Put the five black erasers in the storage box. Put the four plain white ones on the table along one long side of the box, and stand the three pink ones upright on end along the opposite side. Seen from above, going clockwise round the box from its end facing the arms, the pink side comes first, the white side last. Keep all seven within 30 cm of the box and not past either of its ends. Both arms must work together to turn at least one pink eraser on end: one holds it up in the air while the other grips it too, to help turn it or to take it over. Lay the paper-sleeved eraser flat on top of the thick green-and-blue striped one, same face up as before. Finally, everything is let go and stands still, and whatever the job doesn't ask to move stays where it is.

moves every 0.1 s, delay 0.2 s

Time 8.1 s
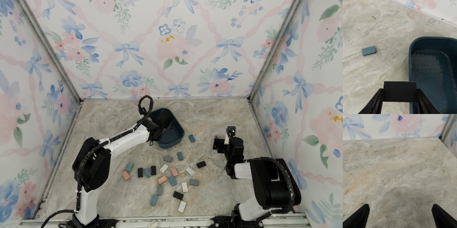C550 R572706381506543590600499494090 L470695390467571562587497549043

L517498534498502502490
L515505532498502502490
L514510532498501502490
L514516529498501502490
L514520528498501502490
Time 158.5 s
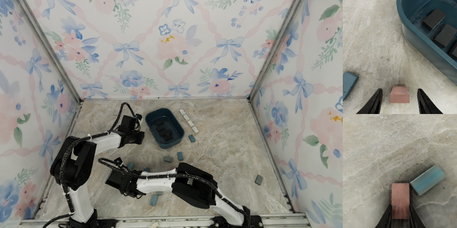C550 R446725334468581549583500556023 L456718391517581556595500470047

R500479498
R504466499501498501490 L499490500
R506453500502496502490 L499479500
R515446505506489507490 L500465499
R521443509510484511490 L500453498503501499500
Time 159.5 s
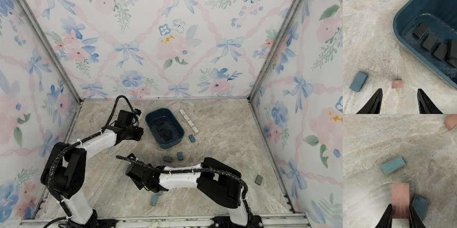C550 R466716337457577547571496571023 L457703386524579557592500461047

R504450512516471526490 L511480478516526491500
R505449511516470527490 L513476479517526490500
R505450509515469528490 L515474480518527489500
R506451507515469528490 L515474479518528488500
R507452504515468528490 L515476477517528487500
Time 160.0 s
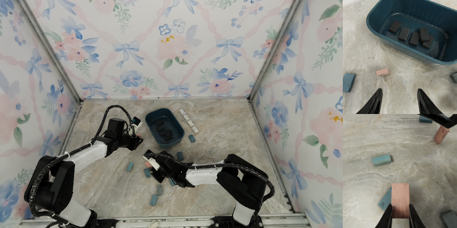C550 R479712344433564539551501586023 L459701376546570555578497437047

R508452501515467528490 L516478475516528486500
R510453500514467528490 L517478473515528486500
R509457498513467527490 L518479471515528485500
R509465495511467525490 L517479470514528484500
R502473490509471520490 L517480469513528484500
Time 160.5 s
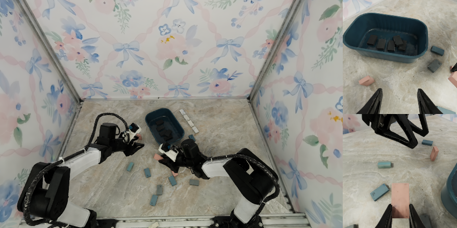C550 R489704351411541522527505596023 L464698368570556545556496417047

R495474490509475518490 L517480468513528483500
R490471492510481514490 L518483466511529483500
R490472494510486511490 L517489465509528484500
R492475495509491508490 L512493472506521487500
R493479497508493507490 L511493476505518488500
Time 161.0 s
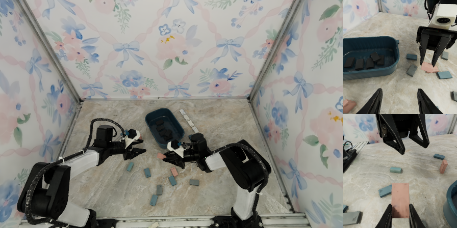C550 R491704350404528504506507600023 L469694360588539528531497405047

R494480498507494506490 L511493478504516489500
R494482499506495505490 L511495479504515490500
R495485499505496504490 L510495481503513491500
R497489500504498503490 L507494484504510493500
R499493500503499502490 L508494486503509494500
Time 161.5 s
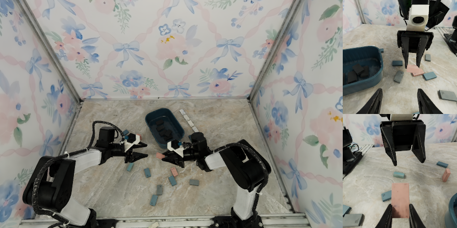C550 R490700349403523499500503600023 L473694354595528511513497401047

R500495500 L508495488503507494500
R500497500 L510497489502507495500
R500498500 L510497489502507495500
R500498500 L507498490501505495500
L504497491501504496500
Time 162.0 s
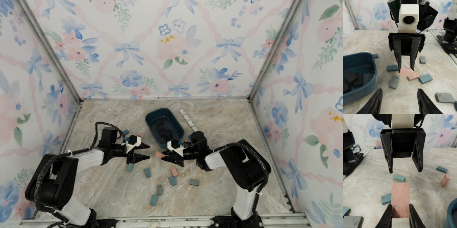C550 R490698349402521499499501600023 L476693352597525506507499400047

L502497492501503496500
L501498491500503497500
L501499491499503497500
L500500491499503498500
L500499492499503498500
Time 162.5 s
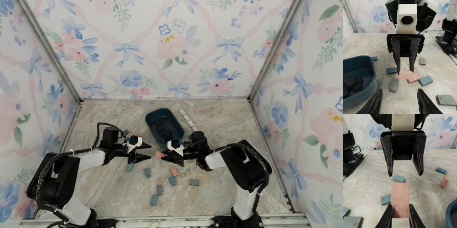C550 R490697349402520499499500600023 L477692352597523505505501400047

L500499495
R501502501 L500499496
L500500498
hold
hold
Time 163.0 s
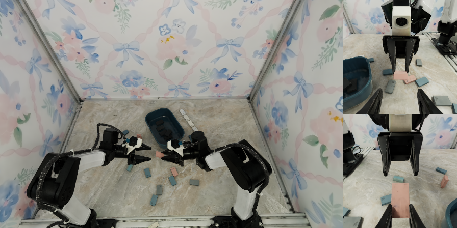C550 R490697349402520499499500600023 L477692350598521502502499400047

hold
L507501500
L513502500
L512502501
L511503505
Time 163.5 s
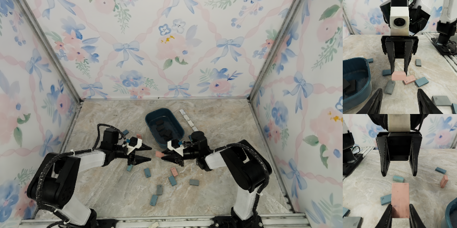C550 R490697350402521499499500600023 L479692349598520500500500400047

L510504509500496502500
L510505509500496502500
L510505508500496502500
L507504509501496501500
L507504509501496501500
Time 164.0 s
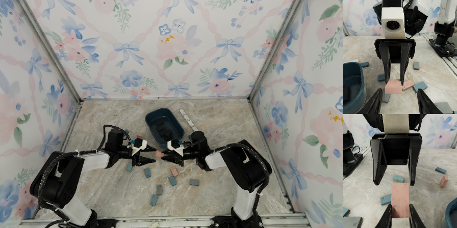C550 R490697350402521499499500600023 L484692348598520499498500400047

L508505508500496501500
L508505508500496502500
L505504508500496502500
L502503509500496501500
L500502509501496501500
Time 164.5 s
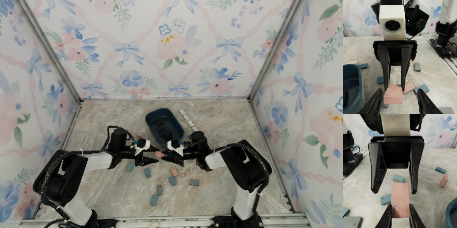C550 R490698350402521499499500600023 L487693348598521498498500400047

L500502509501496501500
L500502508501496501500
L500502508500497501500
L500503506500497501500
L500502505
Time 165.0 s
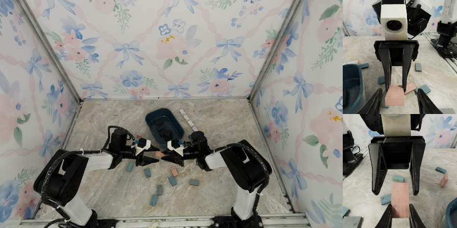C550 R490698350402521499499500600023 L487693349598521500500501400047

L500500504
L500499502
hold
hold
hold
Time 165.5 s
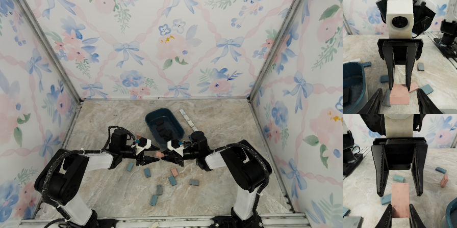C550 R490698349402521499499500600023 L487694350598522502502500400047

L500499500500500500463
L500499500500501500463
L500499500500501500481
L500499500500501500488
L501499499500501500488
L501499499500501500488
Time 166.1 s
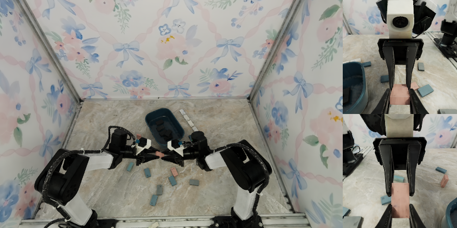C550 R490698349402521499499500600023 L487694350598522502502500400023

hold
hold
hold
hold
hold
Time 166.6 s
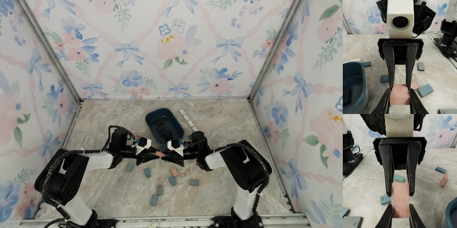C550 R490698350402521499499500600023 L487694350598522502502500400023

R500500500500500500527
R500500500500500500527
R500500500500500500518
hold
hold
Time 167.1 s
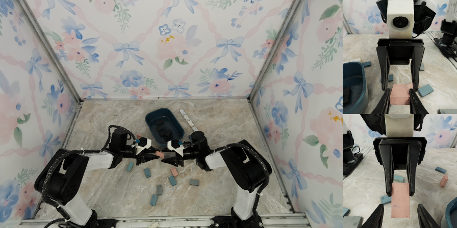C550 R490698350402521499499500600049 L487694350598522502502500400023

hold
R509498499 L490498501
R519496498500500499500 L480496501500499500490
R521496484500505495500 L473497506500493504490
R519493473501510492500 L469496511501487508490
R510494463501514489500 L474498513501483512490
R502499463501517487500 L478506515499479515490
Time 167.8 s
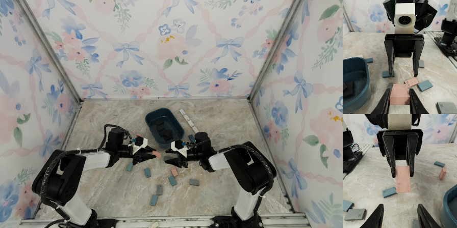C550 R495699347403524503503503600049 L482694351597523504505499400023

R498505468498520485515 L481514516496477516490
R499510472496524484515 L481518518493475517490
R500511475494526484508 L481519519492474517490
R502513476494528484500 L482518519492473517490
R503514477493529484500 L483516519492473516490
